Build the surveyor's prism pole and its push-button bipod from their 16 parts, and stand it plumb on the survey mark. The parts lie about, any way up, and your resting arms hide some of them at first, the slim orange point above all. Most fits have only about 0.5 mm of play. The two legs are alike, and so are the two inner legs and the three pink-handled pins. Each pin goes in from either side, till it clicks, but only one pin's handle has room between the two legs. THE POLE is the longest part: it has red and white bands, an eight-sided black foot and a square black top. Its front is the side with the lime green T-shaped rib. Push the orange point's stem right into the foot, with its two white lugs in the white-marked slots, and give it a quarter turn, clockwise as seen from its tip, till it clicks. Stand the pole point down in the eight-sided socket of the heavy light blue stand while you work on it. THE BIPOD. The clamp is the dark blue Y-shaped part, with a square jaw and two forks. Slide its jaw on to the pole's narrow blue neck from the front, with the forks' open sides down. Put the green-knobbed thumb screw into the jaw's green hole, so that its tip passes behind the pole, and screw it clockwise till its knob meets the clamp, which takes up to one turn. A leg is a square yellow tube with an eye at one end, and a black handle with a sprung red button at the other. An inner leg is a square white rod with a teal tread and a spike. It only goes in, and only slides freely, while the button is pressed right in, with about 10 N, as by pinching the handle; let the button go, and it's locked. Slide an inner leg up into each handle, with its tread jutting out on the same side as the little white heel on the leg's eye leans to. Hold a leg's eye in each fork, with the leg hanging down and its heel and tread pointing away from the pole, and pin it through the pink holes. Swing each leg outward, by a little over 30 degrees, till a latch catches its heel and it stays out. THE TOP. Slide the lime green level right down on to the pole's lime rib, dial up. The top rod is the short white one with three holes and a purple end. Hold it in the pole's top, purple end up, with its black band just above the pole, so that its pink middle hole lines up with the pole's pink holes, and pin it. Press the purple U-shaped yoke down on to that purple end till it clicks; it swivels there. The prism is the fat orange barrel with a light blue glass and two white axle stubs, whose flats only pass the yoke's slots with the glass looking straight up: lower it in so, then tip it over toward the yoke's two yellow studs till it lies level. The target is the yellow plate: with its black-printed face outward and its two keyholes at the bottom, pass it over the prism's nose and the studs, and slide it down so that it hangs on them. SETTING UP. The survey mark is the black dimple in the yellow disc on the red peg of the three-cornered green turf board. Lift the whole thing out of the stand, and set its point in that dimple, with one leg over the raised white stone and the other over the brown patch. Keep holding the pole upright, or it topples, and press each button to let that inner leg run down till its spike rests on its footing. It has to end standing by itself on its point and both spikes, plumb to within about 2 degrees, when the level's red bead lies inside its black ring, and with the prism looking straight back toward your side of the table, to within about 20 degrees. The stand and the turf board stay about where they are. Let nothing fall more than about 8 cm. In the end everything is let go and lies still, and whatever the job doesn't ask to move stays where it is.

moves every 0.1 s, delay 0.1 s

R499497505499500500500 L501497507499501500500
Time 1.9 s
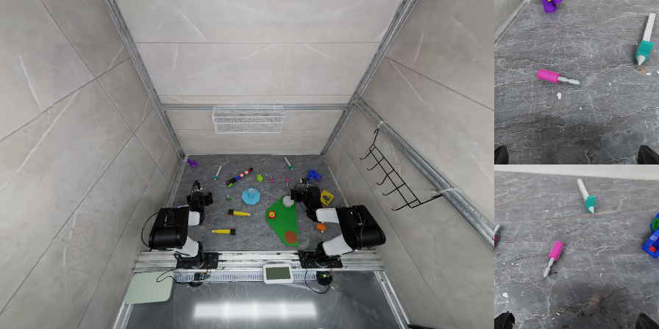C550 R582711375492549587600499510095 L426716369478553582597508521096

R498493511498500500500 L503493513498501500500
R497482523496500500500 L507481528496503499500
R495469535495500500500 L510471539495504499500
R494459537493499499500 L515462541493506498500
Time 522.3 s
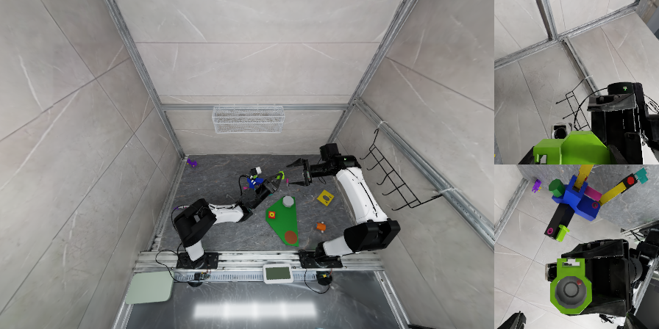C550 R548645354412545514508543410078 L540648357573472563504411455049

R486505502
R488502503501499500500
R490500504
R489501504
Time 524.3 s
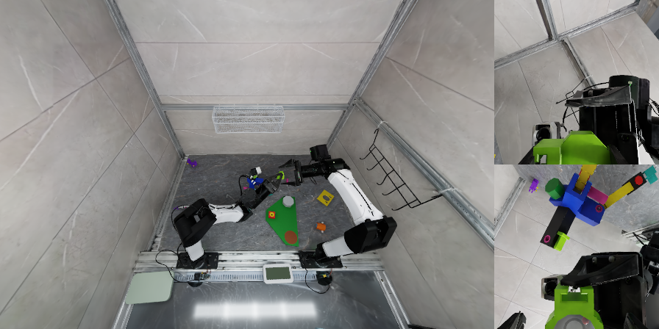C550 R540649356412545513509543410078 L540648357573472563504411455049

R500500499500500499460
R500500499500500499460
R500500499500500500460
R500499499500500500460
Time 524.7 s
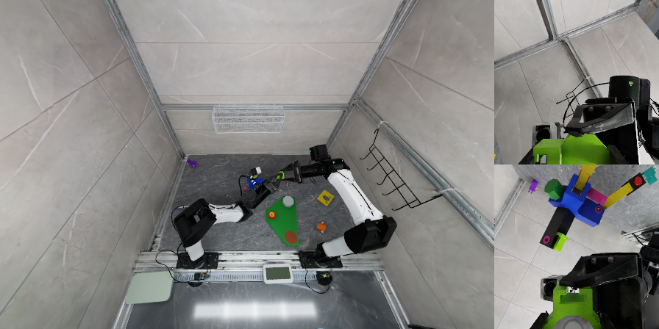C550 R539649356412546513509543410038 L540648357572472563504411456049

R501499500500500500463
R501499500500500500463
R501499500500500500463
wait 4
L500500500500500500540
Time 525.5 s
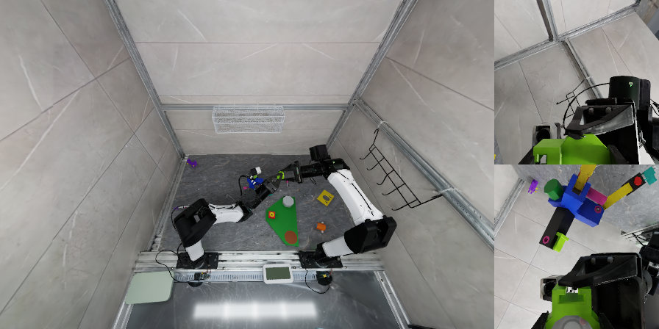C550 R539649356412546513509543410038 L540648357572472563504411456049

L501500500500500500540
L500500500500500500536
R499498500 L500500500500500500505
R499498501
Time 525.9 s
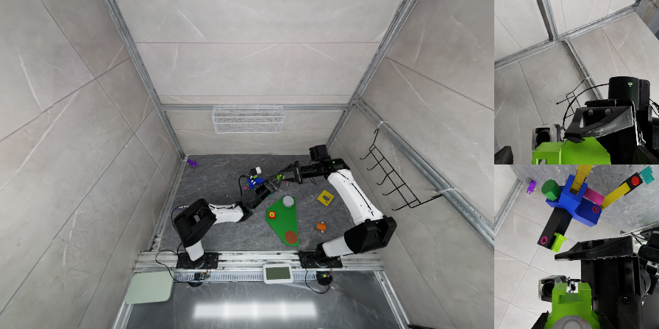C550 R540649355412546512510542410038 L540648357572472563504411456090

R500498501
R500498502
R500498501
R498499502503499499490 L499500499
R498500502504498497490 L497501498
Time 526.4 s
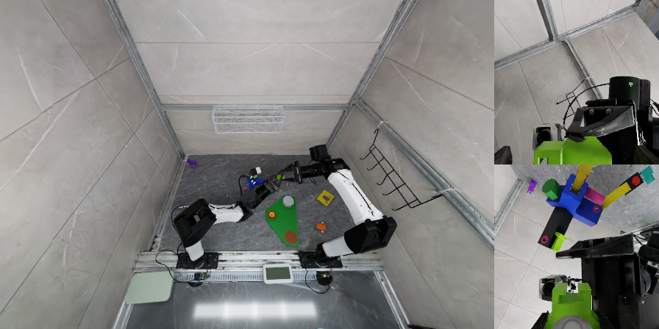C550 R540649355412546513510543410038 L540648357572472563504411456090

R496500503509496494490 L494502495
R494502503511494491490 L490504492
R492505503513492488490 L485505487
R493508504514491486490 L481504484
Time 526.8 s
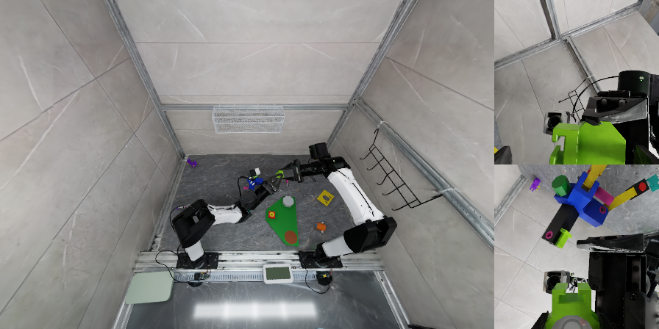C550 R538647356414549514517553417038 L538651355573474563506410457090

R494509503515490485490 L472503480501496498500
R495509503515490485490 L466501477501493497500
R497509502511492488490 L472497481501493497500
R498509502510493488490 L469496484501489498500
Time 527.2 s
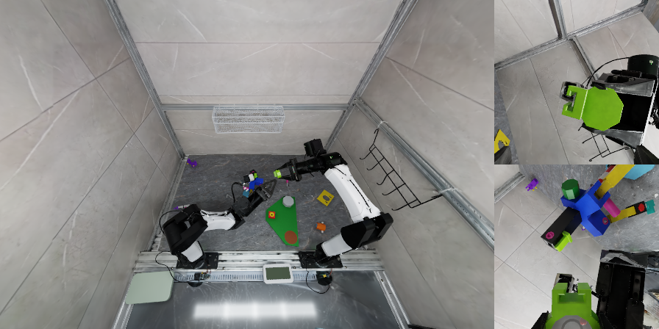C550 R535646357419557514532562429038 L529654348571476566507409459090

R498510502509493488490 L465499486500486499500
R497508502510492489490 L461505485499484501500
R496508502510492489490 L458508488498481502500
R496509502510491488490 L457512491497480504500
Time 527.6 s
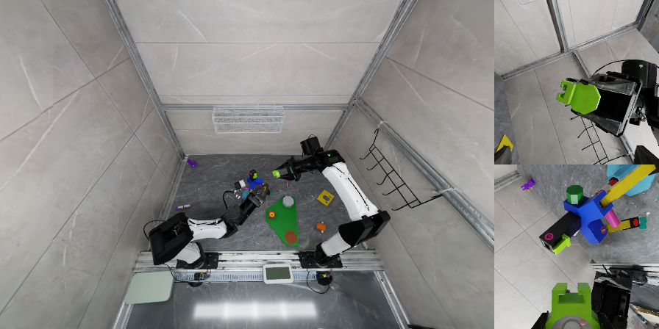C550 R534647357424563514543566438038 L518652342562474574510409460090

R496508502510492489490 L460516494496480506500
R496508503511491488490 L459522503495480508500
R496508503512490487490 L459526510494479510500
R497507503509491489490 L469527511495483510500
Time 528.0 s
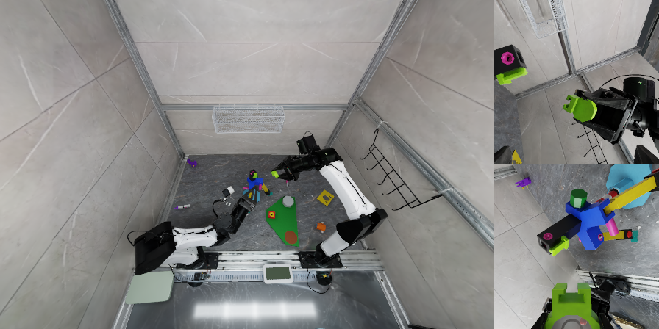C550 R532647357429568515555568451038 L505654340548477584517408465090

R497508503510490488490 L476525512495486509500
R497509503511489486490 L481523513496488509500
R495508503513487485490 L486519511496491508500
R495508503514486484490 L492515507497494507500
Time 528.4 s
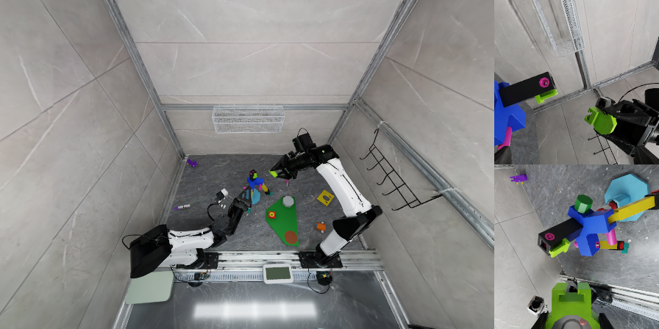C550 R530646358434573516566567467038 L499658343539481590524408470090

R496509503514486483490 L497513503498497506500
R497509504514486483490 L498512503498498505500
R497509504514485483490 L499512503498498505500
R497509504514485483490 L499512503498498505500
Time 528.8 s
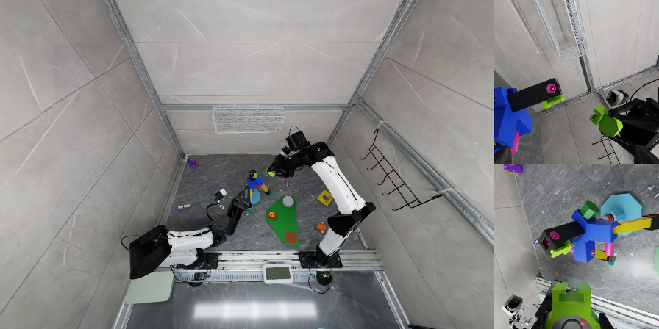C550 R528646359442579518578561488038 L498658343538482591525408471090

R497509504513485483490 L500511502499499505500
R497509504513485483490 L500509502499499504500
R496510504513485482490 L501506501499500503500
R495512504513484482490 L501503501
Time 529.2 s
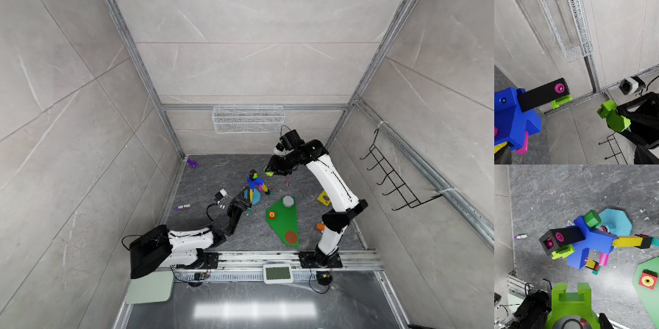C550 R525646360449584522586550510038 L498661344538484591529408472090

R492513504513484483490
R491515505514485483490
R490515506514485483490
R488513507515485484490
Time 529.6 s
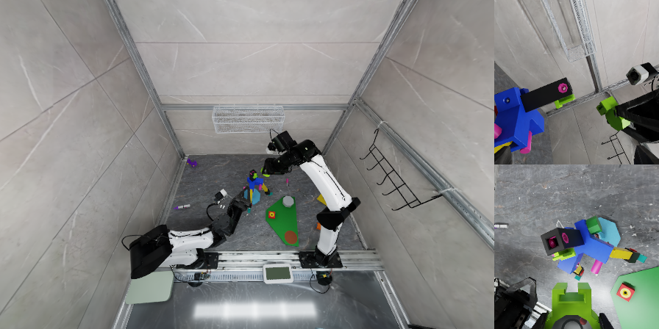C550 R522648359458587525589534531038 L498661344537485592530409473090

R487512510515486485490
R488511510515488486490
R490508511513490489490
R490506512512492491490
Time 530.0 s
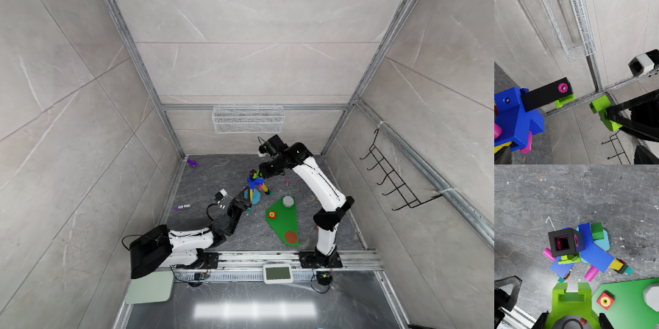C550 R518651359465589530586518548038 L498661344538485591530409473090

R491507512511493492490
R490507511510493492490
R491506510509495494490
R491507509507496494490
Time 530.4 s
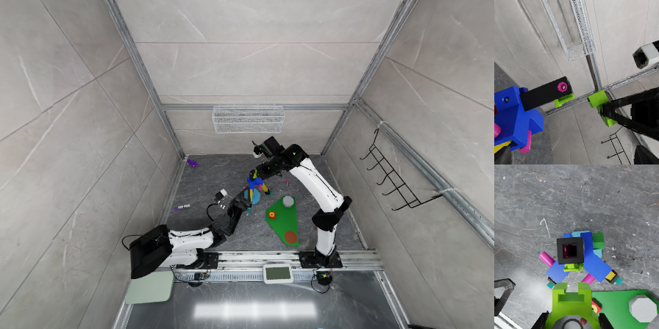C550 R516651360467588534582509557038 L498661344538485591530409473090

R492508510507496494490
R493508509505498495490
R495507508504499497490
R496505507503501498490
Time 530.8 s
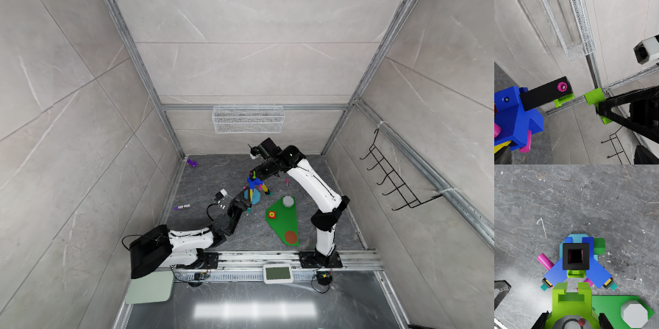C550 R514652360469588536579503561038 L498661344538485591530409473090

R497504507
R497505506
R497505506
R497505505
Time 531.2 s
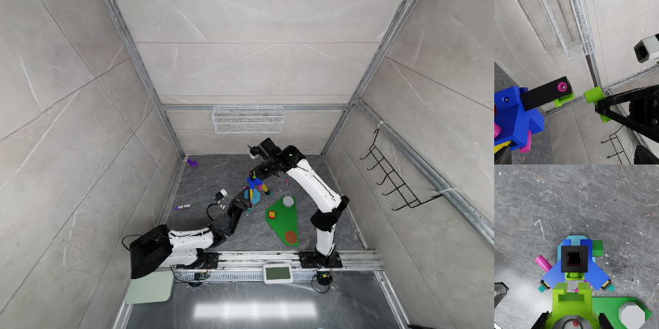C550 R514652361470588538580502560038 L498661344538485591530409473090

R497505504
R499505502
R500504501
R500502499
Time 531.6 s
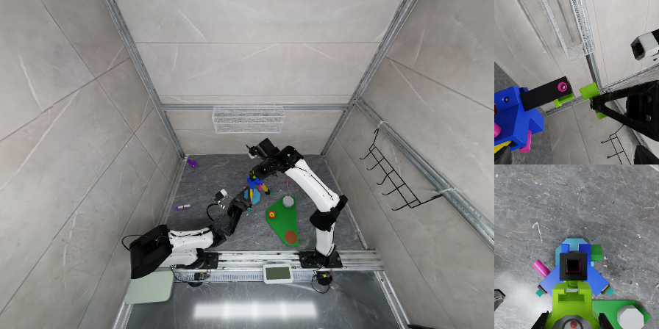C550 R513653362471588538580500560038 L498661344538485591530409473090

hold
hold
hold
hold
hold
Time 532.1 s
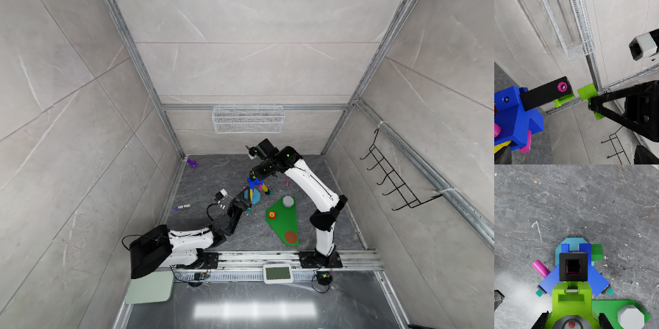C550 R513654362471588538580500560038 L498661344538485591530409473090

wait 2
R501501500
R500503500
R501503499500499501490
R501500499
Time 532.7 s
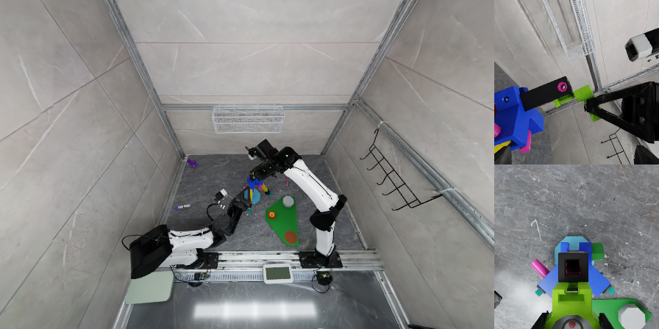C550 R513656362472589537580500560038 L498661344538485591530409473090

R502495499502499503490
R502490499503499503490
R503490499502499503490
R502489499502499503490
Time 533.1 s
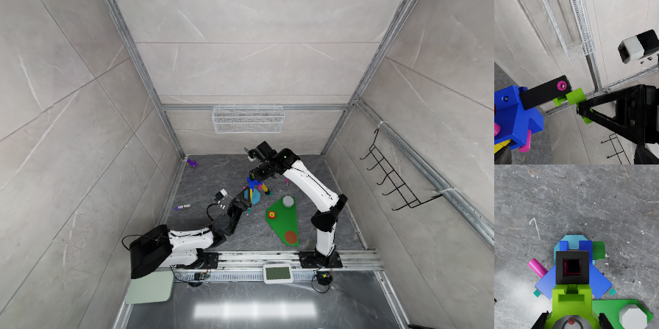C550 R513658362472589537580500560038 L498661344538485591530409473090

R502489499502499503490
R502490498502499503490
R502490498502499503490
R501491499502499502490
R500495500
